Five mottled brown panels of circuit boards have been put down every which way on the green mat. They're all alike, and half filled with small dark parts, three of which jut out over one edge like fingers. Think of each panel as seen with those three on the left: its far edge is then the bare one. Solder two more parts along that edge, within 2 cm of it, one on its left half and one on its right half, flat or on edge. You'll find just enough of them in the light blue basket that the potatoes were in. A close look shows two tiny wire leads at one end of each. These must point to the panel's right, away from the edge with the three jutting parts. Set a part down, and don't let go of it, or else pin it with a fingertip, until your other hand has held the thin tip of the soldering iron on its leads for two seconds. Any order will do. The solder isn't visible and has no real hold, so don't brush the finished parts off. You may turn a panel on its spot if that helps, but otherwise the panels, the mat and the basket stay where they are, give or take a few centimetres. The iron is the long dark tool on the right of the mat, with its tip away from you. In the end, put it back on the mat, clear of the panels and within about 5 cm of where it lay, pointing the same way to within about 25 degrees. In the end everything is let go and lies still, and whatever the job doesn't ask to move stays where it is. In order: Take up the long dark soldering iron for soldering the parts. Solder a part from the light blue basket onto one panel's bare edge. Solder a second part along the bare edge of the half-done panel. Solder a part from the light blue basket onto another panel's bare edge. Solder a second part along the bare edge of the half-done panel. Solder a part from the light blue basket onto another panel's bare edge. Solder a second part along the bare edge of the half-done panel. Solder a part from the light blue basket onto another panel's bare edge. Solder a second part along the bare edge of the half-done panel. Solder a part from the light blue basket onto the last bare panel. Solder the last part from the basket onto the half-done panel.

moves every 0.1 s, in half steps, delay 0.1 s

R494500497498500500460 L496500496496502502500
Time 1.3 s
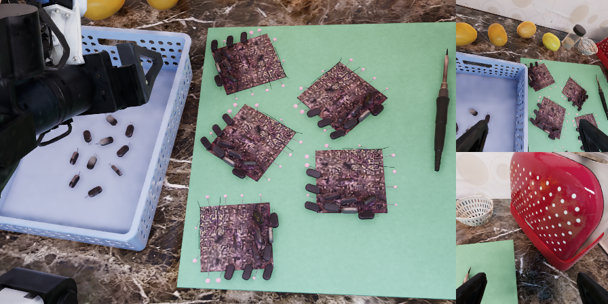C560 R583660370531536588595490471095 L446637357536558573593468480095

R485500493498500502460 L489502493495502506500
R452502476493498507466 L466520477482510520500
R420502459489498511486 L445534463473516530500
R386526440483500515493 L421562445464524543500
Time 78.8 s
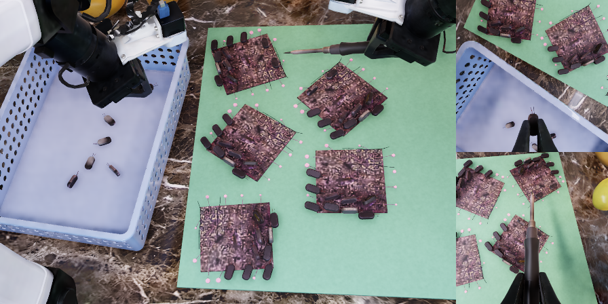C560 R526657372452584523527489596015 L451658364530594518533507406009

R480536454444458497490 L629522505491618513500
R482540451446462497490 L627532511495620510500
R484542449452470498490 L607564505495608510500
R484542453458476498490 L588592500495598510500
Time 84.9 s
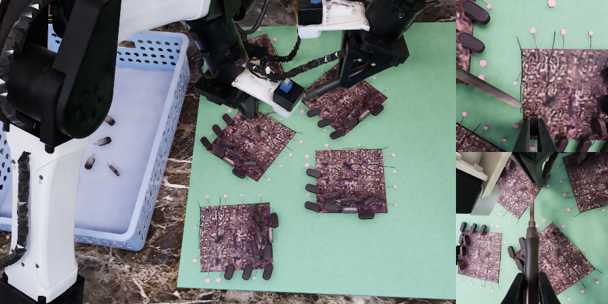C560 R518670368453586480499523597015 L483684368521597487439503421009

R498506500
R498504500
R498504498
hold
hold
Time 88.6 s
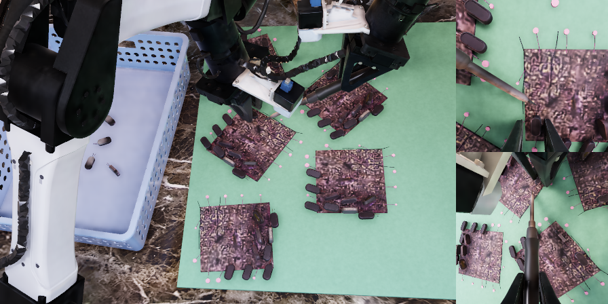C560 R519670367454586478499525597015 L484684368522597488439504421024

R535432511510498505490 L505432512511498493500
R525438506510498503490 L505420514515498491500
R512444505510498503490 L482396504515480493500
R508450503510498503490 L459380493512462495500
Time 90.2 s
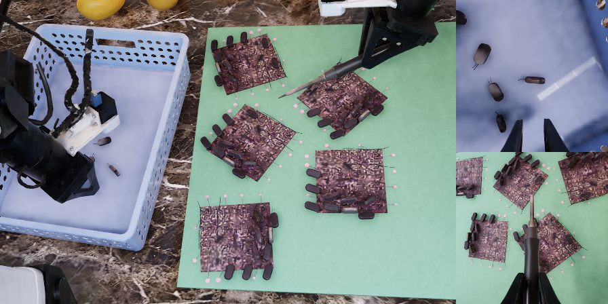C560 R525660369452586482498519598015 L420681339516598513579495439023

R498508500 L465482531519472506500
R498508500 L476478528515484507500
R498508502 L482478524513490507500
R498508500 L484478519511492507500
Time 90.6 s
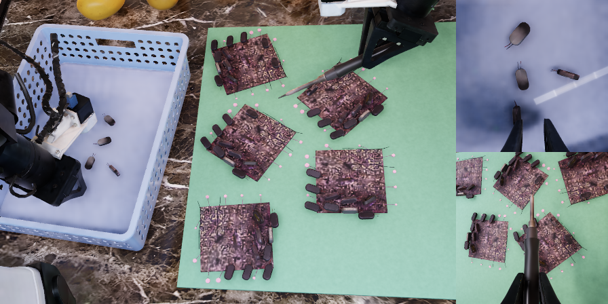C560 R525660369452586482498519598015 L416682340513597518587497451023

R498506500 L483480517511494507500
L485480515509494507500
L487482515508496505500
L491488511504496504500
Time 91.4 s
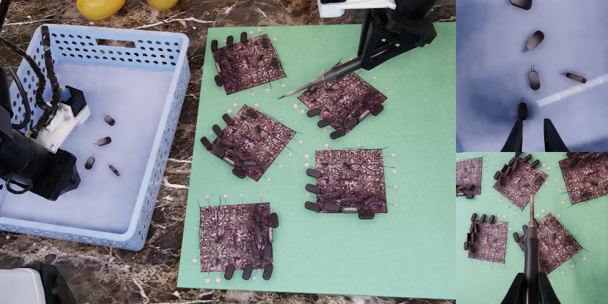C560 R524661369452586482498520598015 L414680342510597523589502454023

hold
hold
hold
hold
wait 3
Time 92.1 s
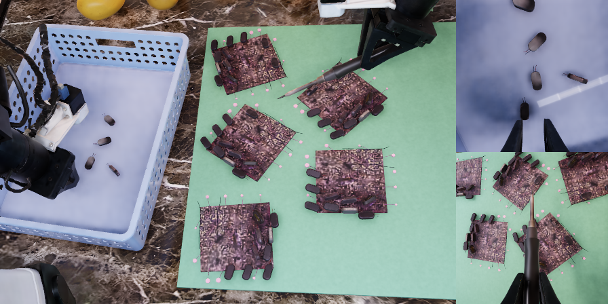C560 R524661369452586482498520598015 L414679342510597523589502454023

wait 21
L496500504
L493500507502500500500
L489502509
L489504509504500498500
L493506509
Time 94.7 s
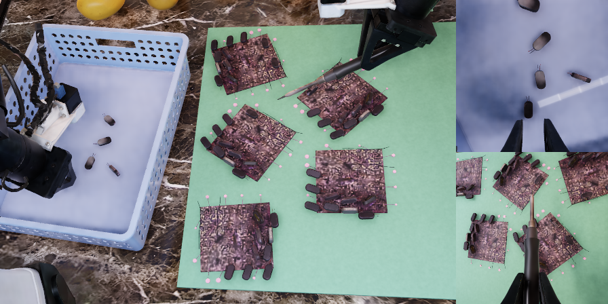C560 R524661369452586482498520598015 L413679343509597524589502455023

L497506506
L500506504
L500506504
L502506502
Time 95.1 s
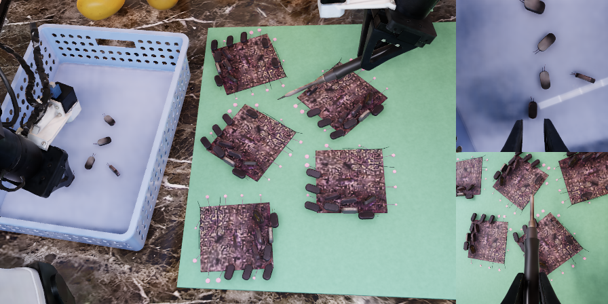C560 R524661369452586482498520598015 L412679343510596525589503455023

L502506502
L500506502
L502504502
hold
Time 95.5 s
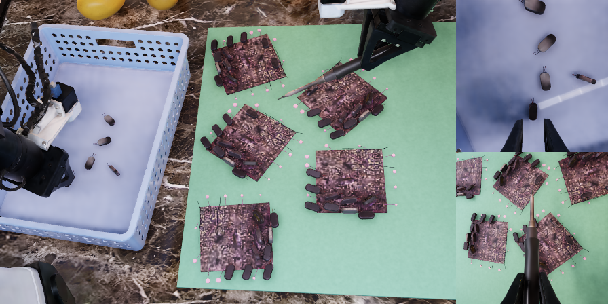C560 R524661369452586482498520598015 L412679343510596525589502455023

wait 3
L500508498
L500514498
L500522498
L502530496
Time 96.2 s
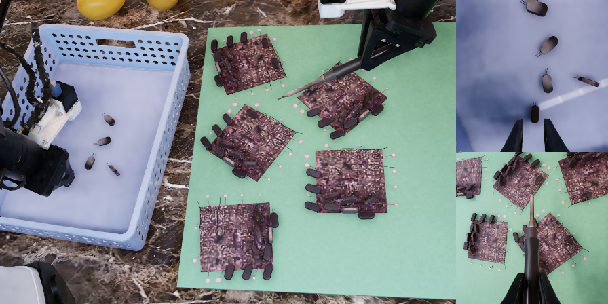C560 R524661369452586482498520598015 L411680344510596526589503455023

L503528492
L503522494
L502512496
L502510496
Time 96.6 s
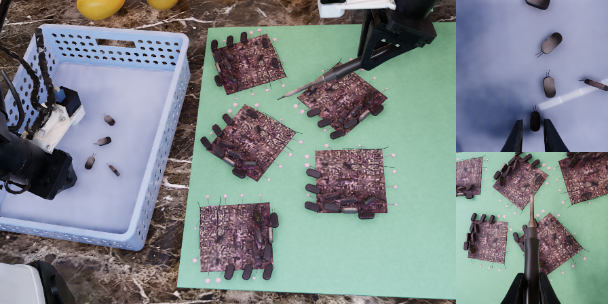C560 R524661369452586482498520598015 L411683344510596526589503455023

L503510492
L503510490
L503508488
L503510488
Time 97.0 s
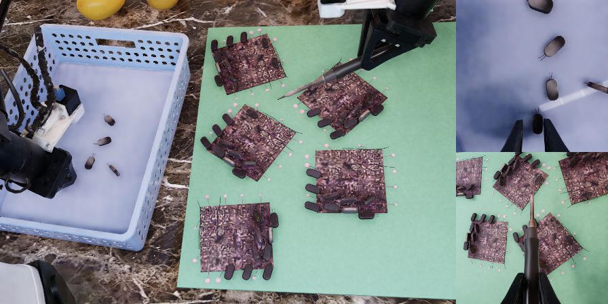C560 R524661369452586482498520598015 L411683345510596526589503455023

L503508490
L501504494
hold
hold
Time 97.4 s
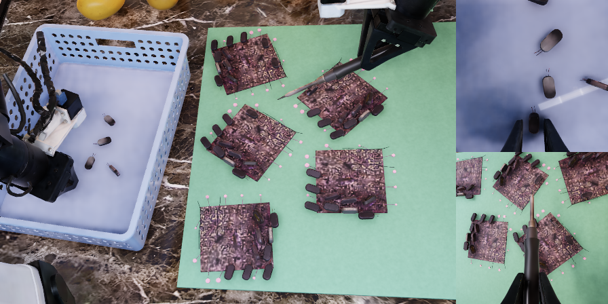C560 R524661369452586482498520598015 L412684344510596525589502455023

hold
R500494500 L502500498500498500485
R500488500 L502500498500498500485
R500468500 L500500500500498500493
R500448500
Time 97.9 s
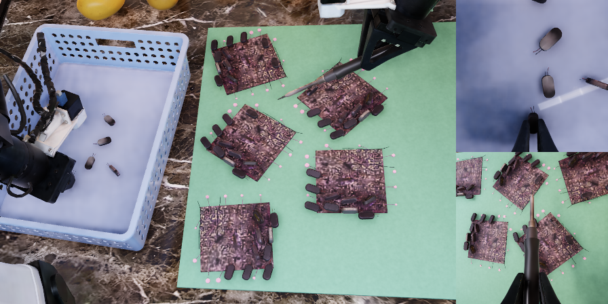C560 R524661369452586482498520598015 L412684343510596525589502455009

R499440494506514499490
R500446482508528497490
R499460460516550495490 L500490500
R495454460532568493490 L500482500
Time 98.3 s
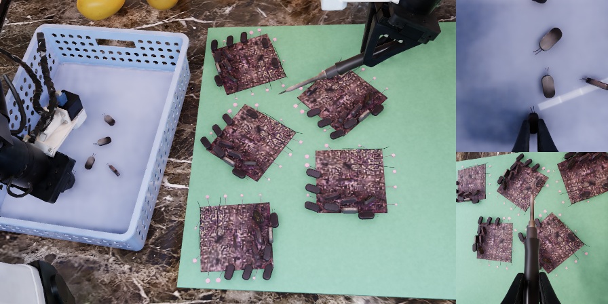C560 R525657366452586484506522597015 L412684343510596525589502455009

R475456446543578490490 L508444501500506500500
R457458447549586490490 L514410505500512502500
R445466441549592488490 L556376519500540502500
R442470437549600486490 L594364520496566504500
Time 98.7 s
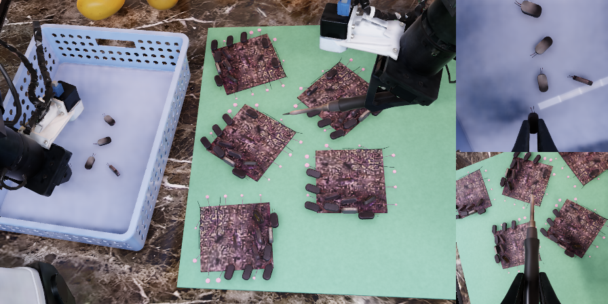C560 R522655346459591507537510592015 L413676345511596526588503452009

R444484437547606486490 L638398514488590505500
R448496438547612486490 L657434506485600507500
R458520459543608486490 L663476504481606510500
R466536479541602488490 L661494510485608511500
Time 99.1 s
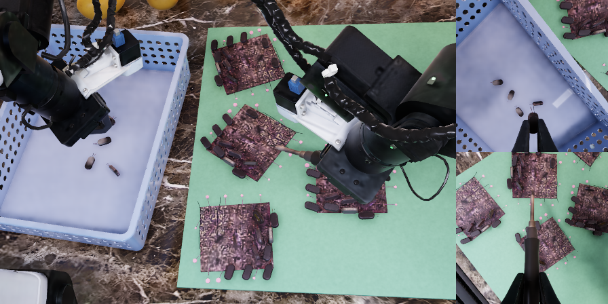C560 R509657325479592532566490574015 L437659352520596519555505417009

R487546511534580493490 L659496522493610511500
R495534533532560501490 L661492530499610510500
R492504543529538510490 L661504532501612508500
R489492541527524512490 L659518530503614508500
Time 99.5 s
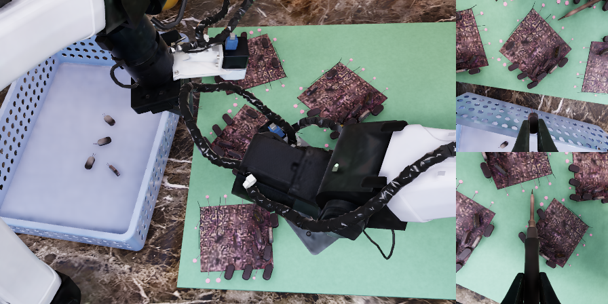C560 R506669320500591542584477548015 L467660357521598503500503400009

R491488535521514508490 L630556523501604510500
R492486529519510506490 L606582517501594510500
R492484525518506504490 L557592507501566508500
R494484525516506505490 L527588506501544506500
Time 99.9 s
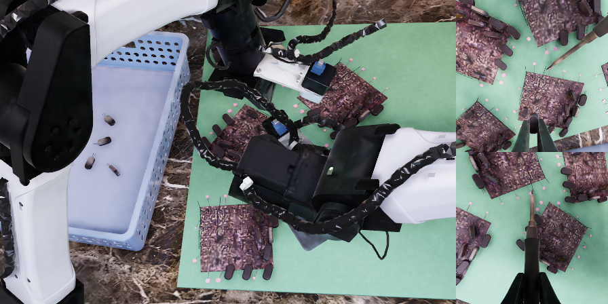C560 R506669322501589545587477543015 L491669360517598493451503413009

R496484524516506505490 L505556508504524502500
R496484524516506505490 L499538508504514502500
R496486520514504503490 L496524504502510502500
R497488514510502503490 L496518504502506504500
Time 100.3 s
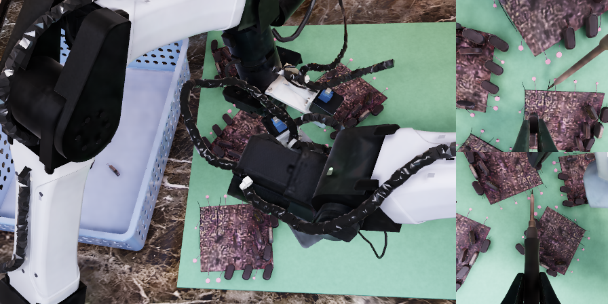C560 R505669323500588548588477541015 L493677361516598492441503419009

R499492508506502501490 L494516503500506504500
R500494504 L492516499499504506500
R500496500 L492514499499504506500
L492514497497504506500
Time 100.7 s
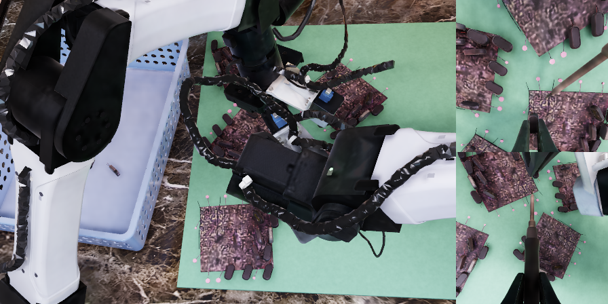C560 R505668325501586552589476539015 L494678361517598493440505420009

L492512497497504506500
L494506499
L496500498
L498494500
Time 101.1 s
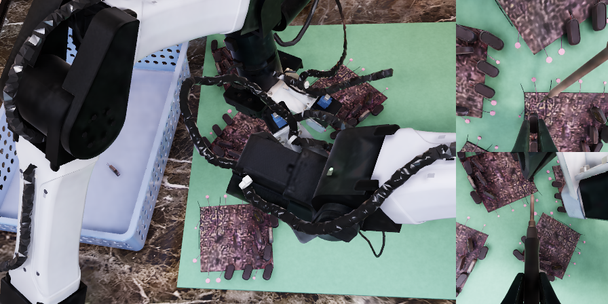C560 R505668325501586552589476539015 L493680361514599492439502421009

L502494502
L502494504
L502496504
hold
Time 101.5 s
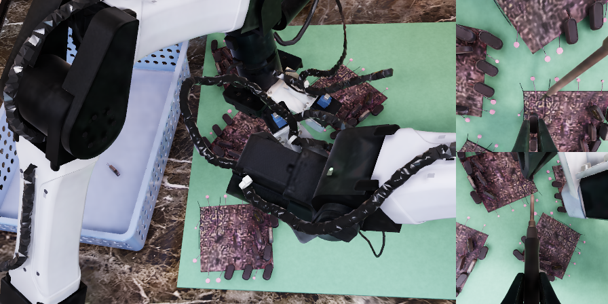C560 R505668325501586552589476539015 L493680361514599492438502421009

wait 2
L500502500
L498504500
R500500502 L498512500
R498502502 L498518502
R498504504 L498524502
R497506506 L498526500
R497508506 L496524498
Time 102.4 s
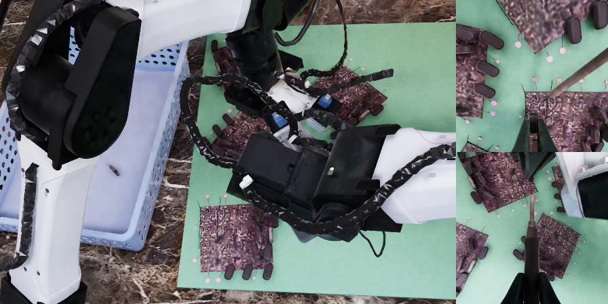C560 R505668325501586552589476539015 L493681361514599492438502421009

R495508506 L496522498
R492508505 L496520498
R492508505 L494518499
R492508505 L494516497
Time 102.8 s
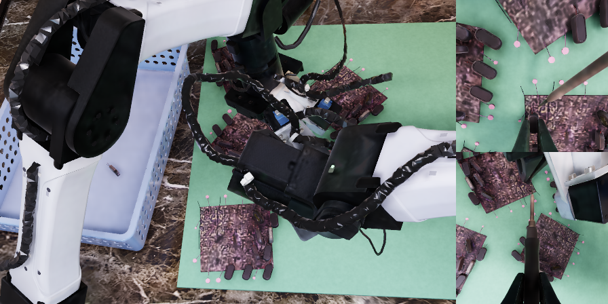C560 R506668326501586552589476538015 L493682361514599492438502421009

R492508505 L494514497
R492508505 L496512498
R492508503 L496510498
R494508501 L496510498
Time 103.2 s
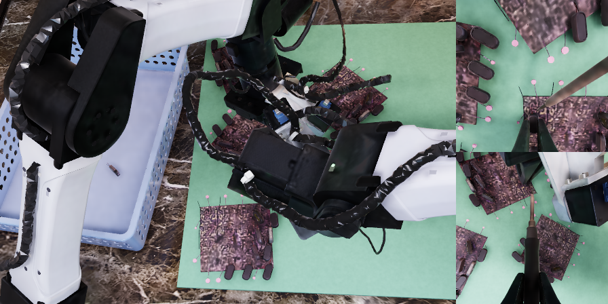C560 R505668326500585552589476538015 L493683361514599492438502421009

R496508500 L496508498
L498506498
L498506498
L498506498
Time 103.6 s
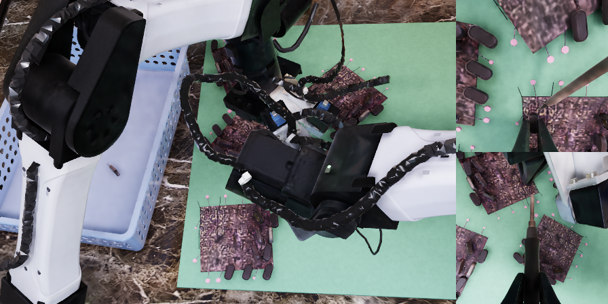C560 R505669326500586551589476539015 L493683361515599491438502421009

L498506498
L498506498
L498506498
L498506498
L498506498
L498506498
L498506498
R500500502 L498504498
R500502504 L498502498
R499508506
R497512510
R497510508
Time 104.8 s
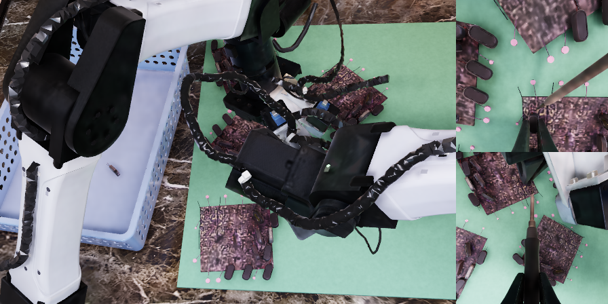C560 R505669327501586551589476539015 L493683361515599491438502421009

R497508506
R498504502
hold
hold
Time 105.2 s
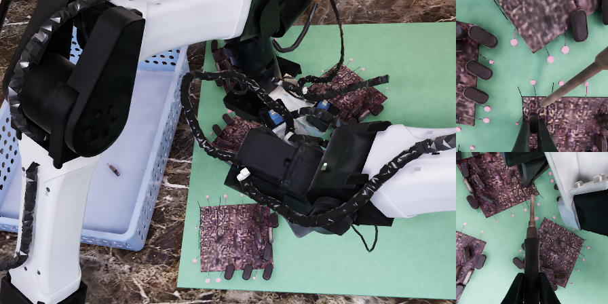C560 R504670328501586552589476539015 L493683361515599491438502421009

hold
hold
R502504500
R504504500
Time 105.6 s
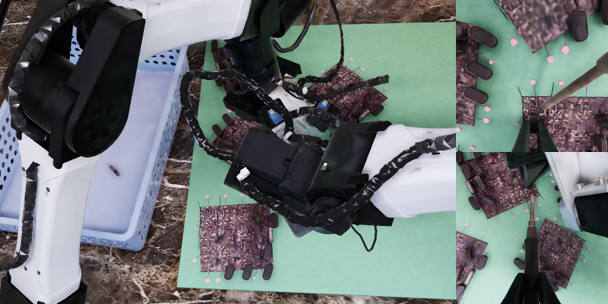C560 R504671328500586552589476539015 L493684361515599491438502421009

R504502498
R504504498
R504504498
R504502498
R504502498
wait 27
R500492496502500502490 L502492502502498500509
R499486494 L505484506502498500509
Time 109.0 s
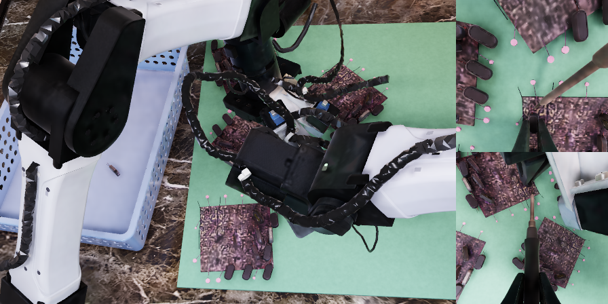C560 R504671328501586551589476539015 L493684361515599492438503421010

R504472482502502504490 L506476505504498498512
R508458471503502506490 L511468509506500495506
R509456463503502506490 L513456513509500493507
R511460463 L515444517511500491500
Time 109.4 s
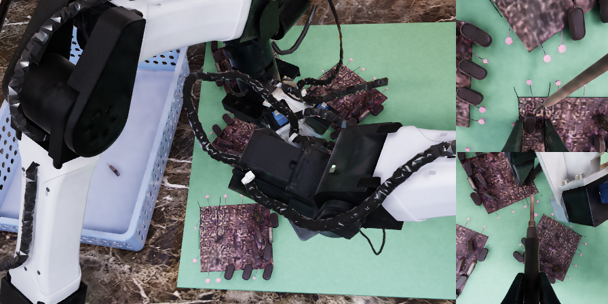C560 R505667325499586552589478539015 L492684360514599491438501421023

R512476475 L518430519515498489500
R511486483 L518418519517498486500
R507492493 L499394514515480485500
R504490498 L479382508509464485500
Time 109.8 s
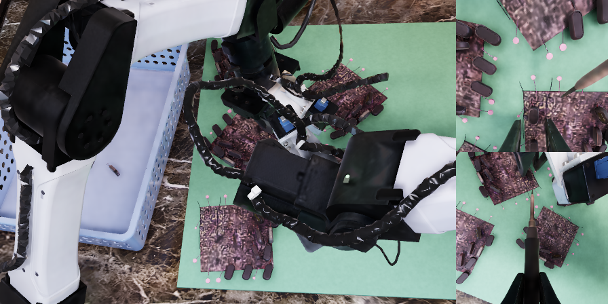C560 R506664321498586551589478540015 L492680362516599495439506421026

R500490502506502501490 L435368496503434486500
R500490502506502501490 L400364485495410484500
R498490502506502501490 L379390472490394483500
R498490502506502501490 L375418471490388479500
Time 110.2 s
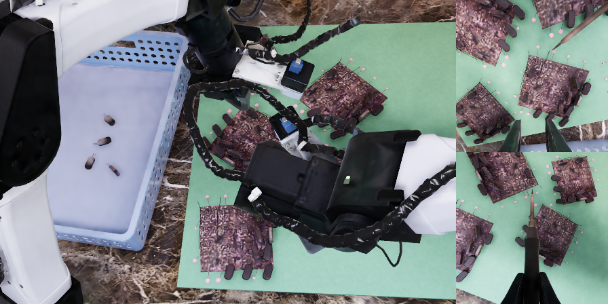C560 R507664320499586551589478539015 L480664362521598504466511407026

R500492504 L379452468490386477500
R500494504 L383468474494386474500
R500496502 L388474484502386474500
L389476492510386473500
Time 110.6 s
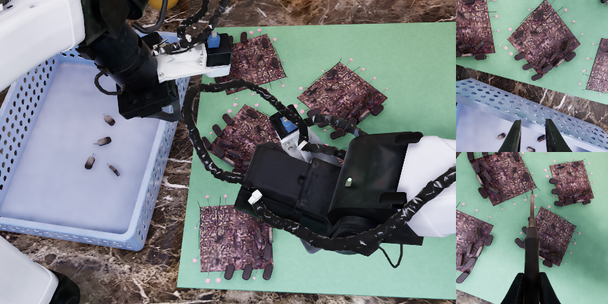C560 R507663321499585552590478538015 L455659355522597511524506403026

L389502498516388473500
L388530502518388474500
L392560505520394478500
L397572515525402482500
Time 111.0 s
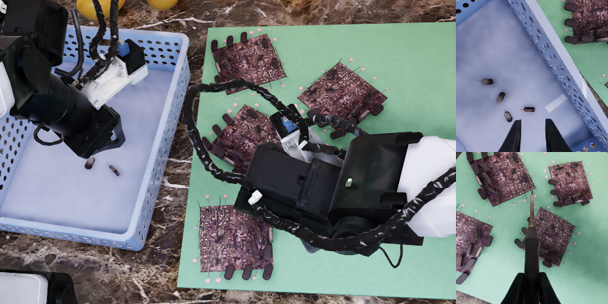C560 R507663321499585553590478538015 L433666349518595524575503434026

L422558529527428488500
L442538543530450493500
L469504557530474497500
L485492554526486498500
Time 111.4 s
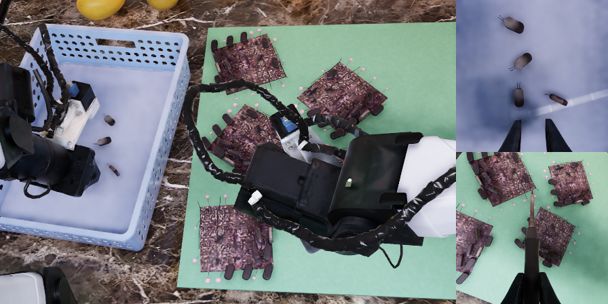C560 R507663321499585553590478538015 L421681344512594532594500466026

L492480547522492500500
L495478539518496498500
L497478530514496499500
L498480526512498499500
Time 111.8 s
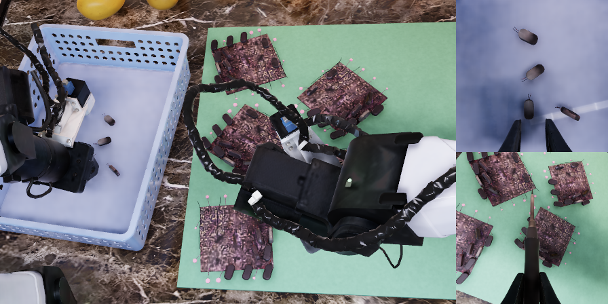C560 R507663321499585553590478538015 L419682347511592537595502469026

L500480524510498499500
L500480522510498499500
L500482520510498497500
L500482518508498499500
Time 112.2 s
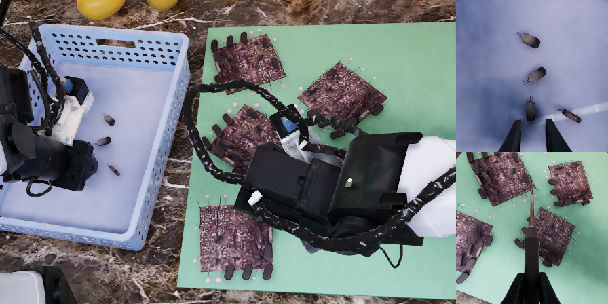C560 R507663321499585553590478538015 L419682348510592539595502470026

L501484516508500499500
L501484514506500499500
L501488512
L501494506
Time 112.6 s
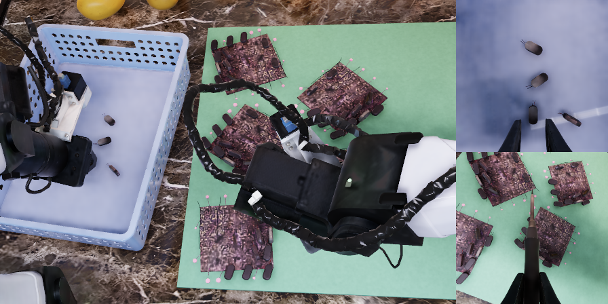C560 R507663321499585553590478538015 L419680350510590541596503471026

hold
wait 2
L502508498
L502514498498498500500
L502524496
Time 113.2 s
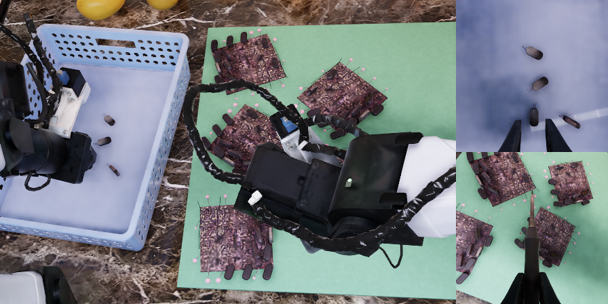C560 R507663321499585553590478538015 L419679351511590543596503471026

L499534494
L501538488
L501534486
L501522490
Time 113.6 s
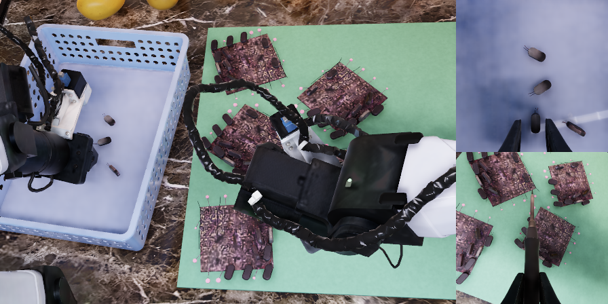C560 R507663321499585553590478538015 L419681352510590543596503471026

L501518490
L501518488
L501520486
L501520484494500501500
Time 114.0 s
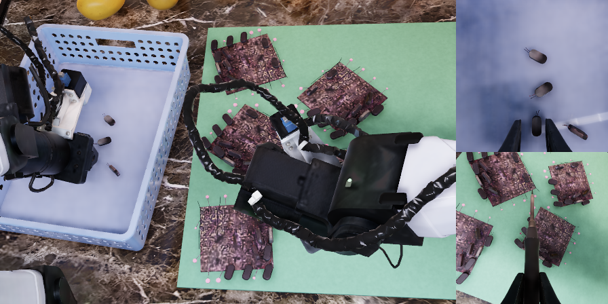C560 R507663321499585553590478538015 L419682352510589544596503472026

L501516486
L501510490
L500504498
hold
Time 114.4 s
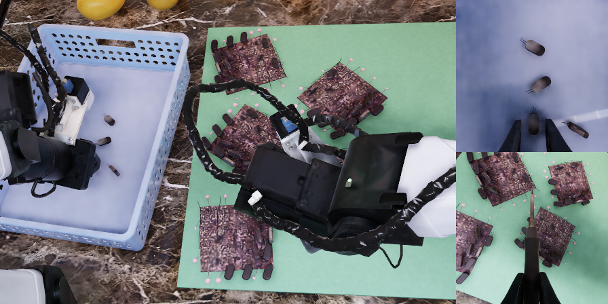C560 R507663321499585553590478538015 L419684350511590542596502471026

hold
hold
hold
L498500498500500500481
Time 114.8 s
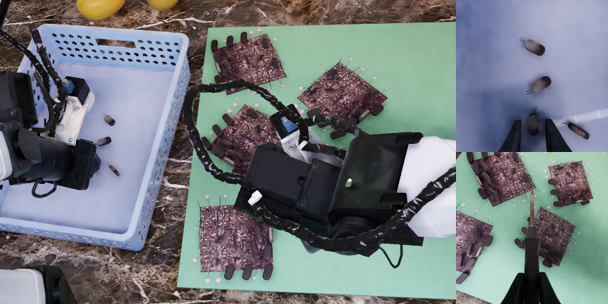C560 R507663321499585553590478538015 L419684350510590542596502471026

L500500500500500500481
L500498500500500500491
hold
hold
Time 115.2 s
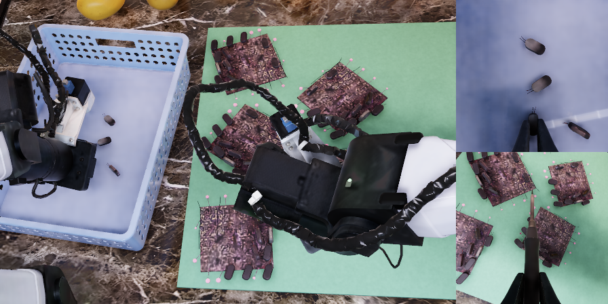C560 R507663321499585553590478538015 L419684350510590542596502472009

hold
L500494500
L500490500
R500498500 L500466500
R500496500 L500444500
R500492502 L512414495
R500488502 L525400484500498500500
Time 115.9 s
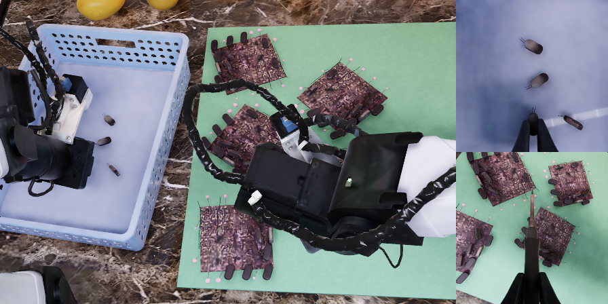C560 R507663321499585553590478538015 L419680350510590542596503472009

R504484504498492502490 L552402453494492499500
R510482505496484504490 L568412428488484499500
R519480508493468511490 L576436409482478500500
R525484512489456515490 L572454403480470500500
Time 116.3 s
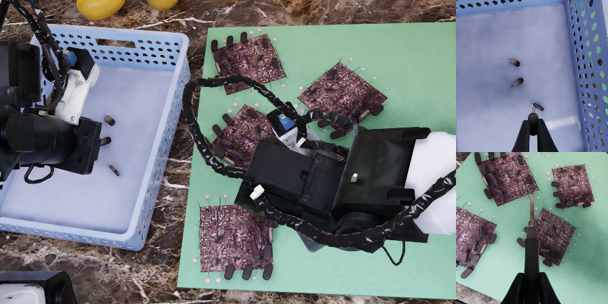C560 R507660320495586551588480543015 L430663346511588546595504469009

R525494514485438517490 L564480406480462502500
R511500515482422520490 L559490411482456504500
R488504505478410522490 L555494419486452503500
R467504493476402524490 L554490427492450503500
